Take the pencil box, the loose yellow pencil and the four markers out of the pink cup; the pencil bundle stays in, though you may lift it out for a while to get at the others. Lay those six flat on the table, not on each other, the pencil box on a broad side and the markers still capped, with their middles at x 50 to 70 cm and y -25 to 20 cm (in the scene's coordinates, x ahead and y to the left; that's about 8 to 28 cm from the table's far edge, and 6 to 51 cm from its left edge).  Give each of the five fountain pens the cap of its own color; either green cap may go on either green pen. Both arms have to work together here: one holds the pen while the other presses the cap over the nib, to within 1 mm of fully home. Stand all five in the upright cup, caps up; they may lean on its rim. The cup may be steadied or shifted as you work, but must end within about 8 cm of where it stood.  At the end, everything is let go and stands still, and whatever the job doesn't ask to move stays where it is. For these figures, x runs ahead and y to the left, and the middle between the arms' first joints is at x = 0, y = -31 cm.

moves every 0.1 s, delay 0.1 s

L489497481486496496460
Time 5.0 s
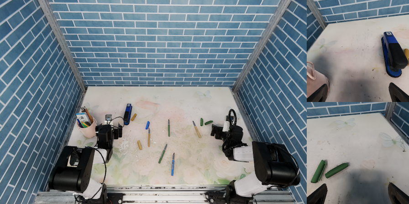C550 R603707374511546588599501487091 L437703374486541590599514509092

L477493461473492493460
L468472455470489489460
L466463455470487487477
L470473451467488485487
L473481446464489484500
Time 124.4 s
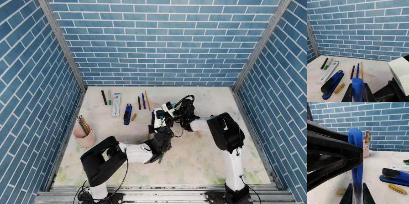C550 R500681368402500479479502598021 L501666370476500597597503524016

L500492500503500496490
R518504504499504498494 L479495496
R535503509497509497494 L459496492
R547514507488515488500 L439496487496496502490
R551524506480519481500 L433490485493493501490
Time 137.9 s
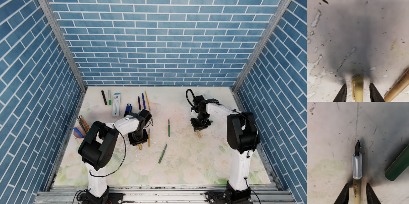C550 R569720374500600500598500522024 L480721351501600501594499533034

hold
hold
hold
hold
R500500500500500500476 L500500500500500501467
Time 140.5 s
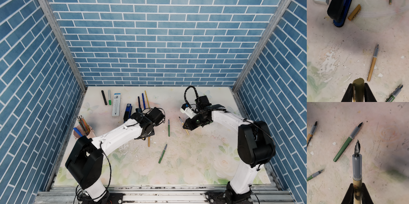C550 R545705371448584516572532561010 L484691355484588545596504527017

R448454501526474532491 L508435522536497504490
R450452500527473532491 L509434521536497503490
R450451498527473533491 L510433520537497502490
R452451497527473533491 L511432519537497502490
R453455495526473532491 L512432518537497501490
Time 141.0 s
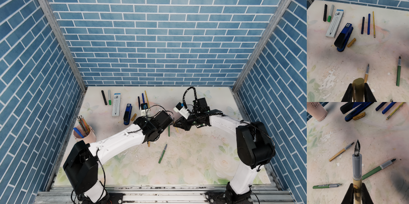C550 R529697371420559515542535584010 L489676360478566572596503526017

R455461494525473531491 L512433517537497501490
R457464492524473530491 L512434515536497500490
R459463490525474530491 L512434513536497499490
R460460489526474531491 L512433511536497498490
R463462489524476529491 L510437508534498498490
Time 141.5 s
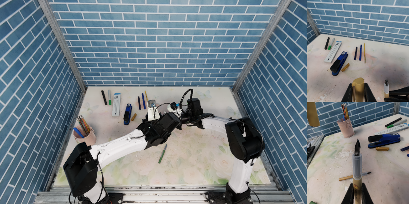C550 R513689370404528501507521597010 L496661367477535591597500525017

R466465489521477527491 L508440506532498498490
R475468492515482521491 L505453503526498501490
R482469494512486517491 L504463501521498504490
R492471495510490511491 L502478500514498502490
R497475496508493508491 L502490499509499501490
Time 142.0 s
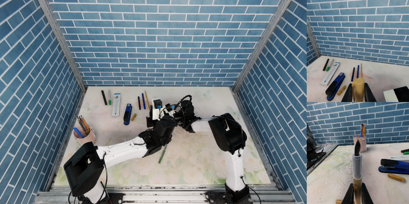C550 R501686368401505484485508598010 L500652370477506597597502523017

R499481496507495505491 L500491498506499498490
R500486497506496504491 L499488497505499496490
R499489498505497503491 L500487497504500495490
R499489498505497503491 L500489497504500496490
R499492499504498502491 L501490497503500496490
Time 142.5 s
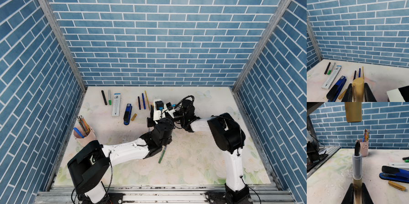C550 R501682367402501481481503598010 L500652370476502597597504524017

R500495499 L501490497503500496490
L501492498503500497490
L500493499502500497490
L499495499
L499497499
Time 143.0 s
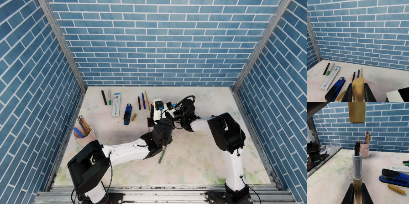C550 R501680367402500479479501598010 L500650369475500597597501525017

L500497499
L500497499
L500497500
L499498500
L499498500
L499498500
L499498500
L499498500
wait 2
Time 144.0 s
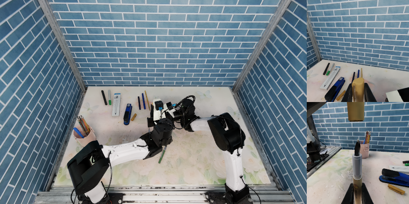C550 R501681367402500479479501598010 L500650369475500597597500525017

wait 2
L501504501
L502508502
L502509501
L502511501
L502514501
L502518502
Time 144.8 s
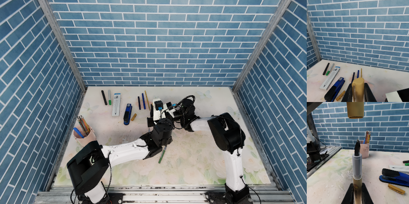C550 R501681367402500479479501598010 L500649369475500597597499525017

L502519502
L502522502
L503523502498500502490
L502524502497500502490
L502521502497500502490
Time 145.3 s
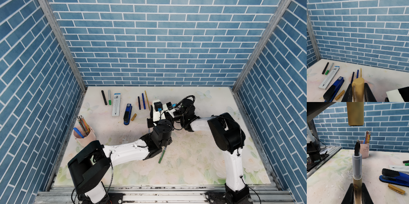C550 R501681367402500479479501598010 L500651369475500597597497525017

L502519501497500502490
L502519501497500503490
L502518501497500504490
L502517502497500504490
L502517502497500504490
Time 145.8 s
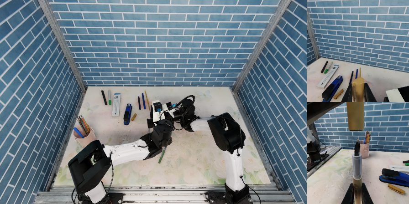C550 R501681367402500479479501598010 L500652369475500597597496525017

L501516501498500504490
L501512501498500503490
L500505500
L501498500
L501496500
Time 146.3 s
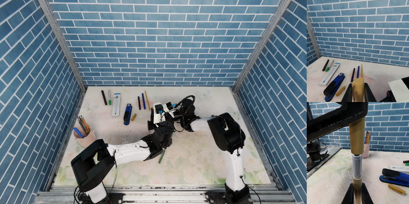C550 R500681367402500479479501598010 L500657369475502597597501525017

L500496500
L500496500
L500496500
L500496500
L500497500
L500497500
L500497500
L500497500
L500497500
L500497500
L500497500
L500497500
L500497500
L500497500
L500498500
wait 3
L500512500
L500526500
L500534500499501503490
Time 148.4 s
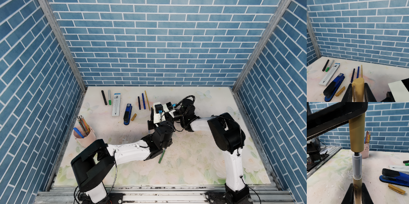C550 R501681367402500479479501598010 L500656369475501597597499525017

L500543500496501507490
L500543500493501510490
L499536499493500510490
L499529499494500510490
L498534498492501512490
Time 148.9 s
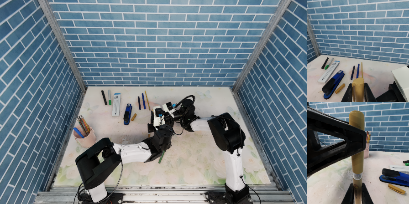C550 R501681367402500479479501598010 L500663369476502597597501524017

L498537498491501514490
L498539498490501515490
L498537498490500516490
L497539498489500517490
L497541498489501518490
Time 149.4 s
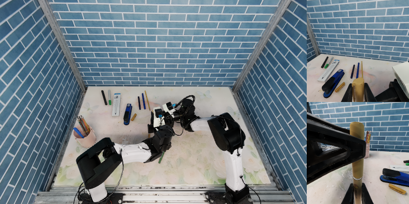C550 R501681367402500479479502598010 L500665369476503597597501524017

L496544498488500519490
L496546498487501520490
L497547498487501521490
L497546498487501521490
L497546497487501521490
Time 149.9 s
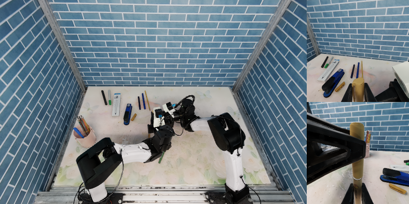C550 R501681367402500479479502598010 L500665369476503597597501524017

L497546497487501521490
L497546497487501521490
L497546498487501521490
L496543497488501520490
R500497500 L496540497488501520490
R500496499 L497539497488501520490
R500496499 L497539497488501520490
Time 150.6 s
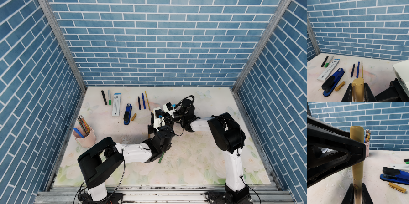C550 R501682367402501479479502598010 L500666369475503597597502525017

R500496500 L496539497488501520490
R500496500501499501521 L498515499496500508490
R500496500501500501521 L499492500504500496490
R500497500501500501516 L499492500504500496490
R500506499495500498500 L500481500506500491490
R514509503492503496494 L479478496506499491490
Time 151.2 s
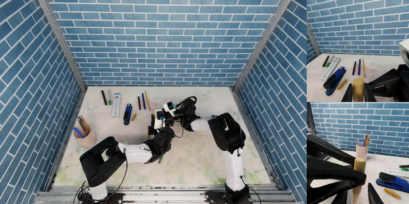C550 R500678367402498479479494598029 L501670369476505597597509523017

R528509507492507496494 L458478491505498491490
R529512507488511493500 L437481486501493493490
R525517509485514490500 L429479485498488493490
R513524507480517486500 L429483482493483493490
R507532505477520482500 L428493478489479495490
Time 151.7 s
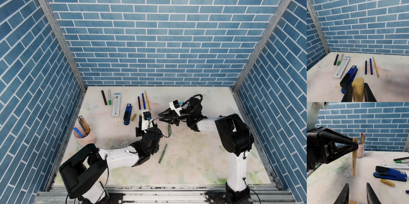C550 R508677369401501489489501599024 L483668366470508595595509529017

R506541504472526477500 L426496476489476493490
R506546503470530473500 L426492476491474490490
R506550500466533469500 L426487476494473487490
R507553499463536466500 L428485476496473486490
R509555497462535466500 L432485477497475486490
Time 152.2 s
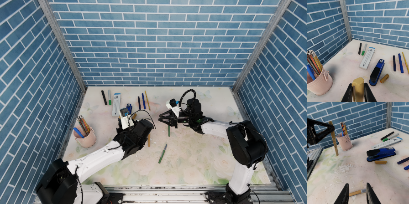C550 R508681370404524516522525594024 L456667360446526580584509553017

R511554496463534467500 L437485478498477486490
R513549497466532469500 L452485482501482488490
R515543496469530471500 L466484486503487491490
R516539494470528472500 L483486491505492493490
R516539492470528473500 L491485495506495495490
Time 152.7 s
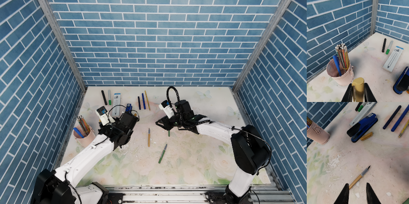C550 R506690369426560531562541567024 L436666354432538562569507572017

R516543490469527472500 L496484498508497496490
R517552486467527471500 L497483499509497496490
R519554483466527469500 L497482500509497496490
R521552481466527469500 L496482500509497496490
R522547480467526469500 L497484500508497497490
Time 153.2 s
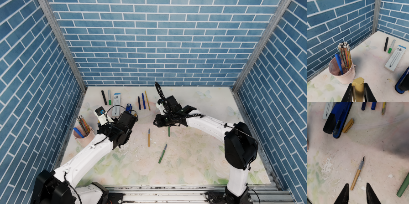C550 R504693370451582529586539533024 L435666353431540561568506573017

R524545477467526469500 L497488500506498498490
R522543479469525470500 L498494500503499500490
R520540480470524471500 L498497500
R519537482476519476500 L499498500
R520533482480515479500
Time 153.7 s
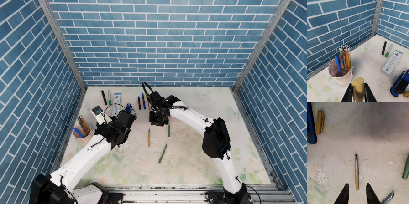C550 R501699372475596515597525497024 L434662353432539562567500574017

R524530479484510482500
R522525482487505485500
R521524482489502486500
R518523485491501488500
R516524487492500489500
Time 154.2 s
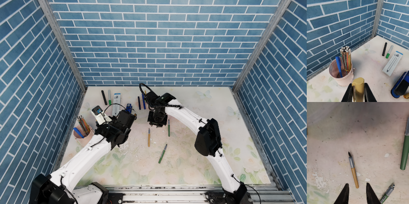C550 R502701370483598507597518484024 L434662353431538562567500575017

R516525487492500489500
R514523488493499490500
R511517491495499492500
R508508494497499495500
R504502496
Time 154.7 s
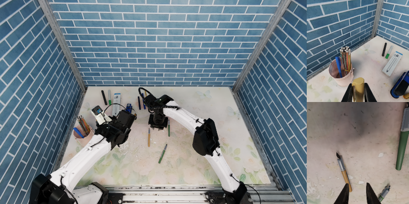C550 R505707368492600502598509483024 L434662353431538562567500575017

R502500499
hold
hold
hold
R491503496500497501500 L481497504505498498490
R483507491500493501500 L461492507510495495490
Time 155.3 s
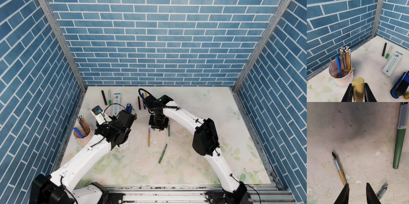C550 R506707367493600501598507483024 L434662353431537562566499575017

R477510487500490501500 L444491506511493495490
R472512486501489501500 L443490508511496495490
R472511489502489502500 L448492511509499497490
R473508493502490503500 L449494514508501498490
R480509500503494504500 L448491514508500499490
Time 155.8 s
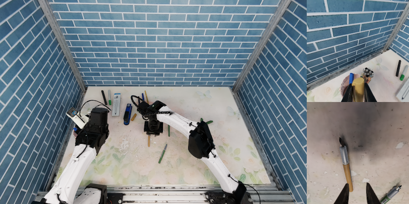C550 R499712360495600498600504495024 L408659351422533553552488585017

R485512505503496504500 L446488513510499499490
R491513505502498503500 L456498513509500500490
R494514505501499503500 L467510514507502500490
R495514503 L490528515505505500490
R496513503 L505538515504506500490
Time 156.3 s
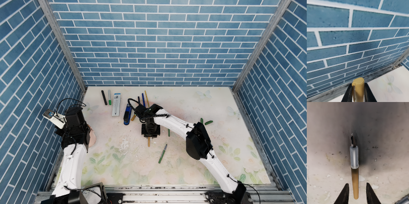C550 R496717359494600499600506500024 L387660351416530545542481589017

R495508504 L514543513504506500490
R494503504 L518542512505505500490
R495501504 L518536510506503500490
R496501503 L517532508507502500490
R496500502 L513525507507501499490
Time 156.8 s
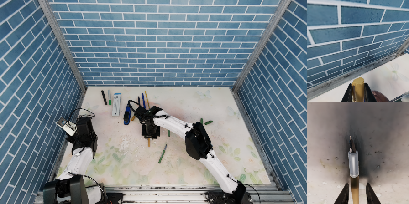C550 R496720359494600500600506500024 L392680352419532548546485588017

R496499502 L511521505506500499490
R497499502 L508513505506500499490
R498499501 L506509504506500499490
R498499501 L504505503505501499490
L503502503504501499490
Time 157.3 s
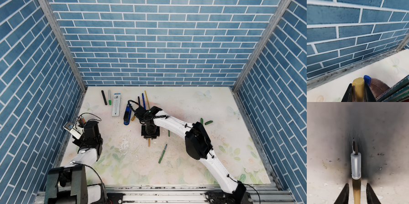C550 R495720360493600500600507500024 L395688353419532549546484587017

L503501503504501499490
L503502503503501499490
L503503502503501499490
L503504502
L502503502
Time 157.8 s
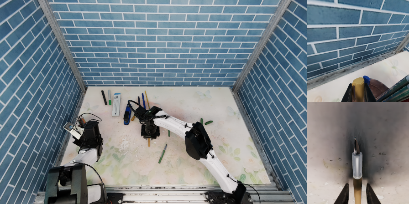C550 R495720359492600500600508500024 L395688353418530549545482587017

L502502502
L501500502
hold
hold
hold
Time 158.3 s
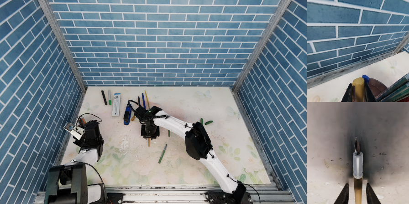C550 R494720359492600500600508500024 L395688354418530550545480587017

hold
hold
hold
hold
hold
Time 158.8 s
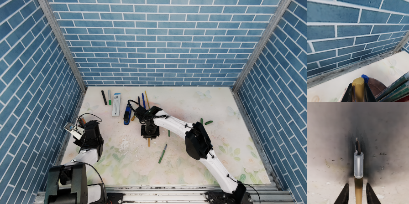C550 R494720360492600500600508500024 L396688354419530550546480586017

R500500500500500499476 L500501499499500500514
R500500500500500499476 L500501499499500500512
R501501500500500499491 L500501499499500500510
R503503498499500498491
R504504498499500498491
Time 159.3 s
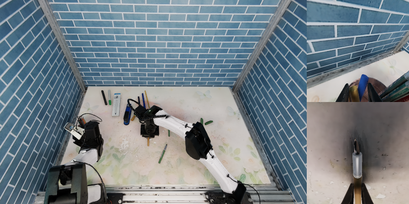C550 R493719360491600501600509500010 L396688354419530550546480586028

R503503498
R502502499
R502502499
hold
hold
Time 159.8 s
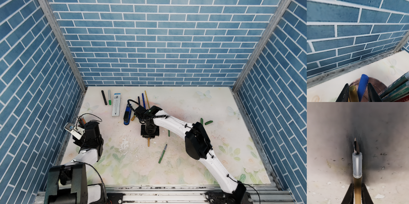C550 R494719360492600500600508500010 L396688354419530550546480586028

hold
hold
hold
R502484501 L515497488496500500500
R503468501502499501491 L531494475491501500500
R501458508509495508491 L544491480488505500500
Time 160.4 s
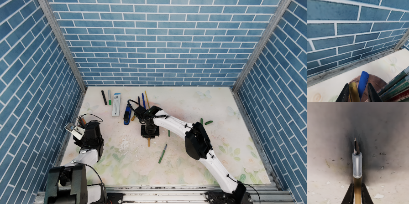C550 R494719360493600500600507500010 L399688353420532551548482586028

R497454515517491515491 L544492488484507500500
R499448517525484523491 L542501504477511499500
R496438524533479531491 L544505515473516499500
R493438528536477535491 L544510519471519498500
R488441529536475535491 L546513520469521498500
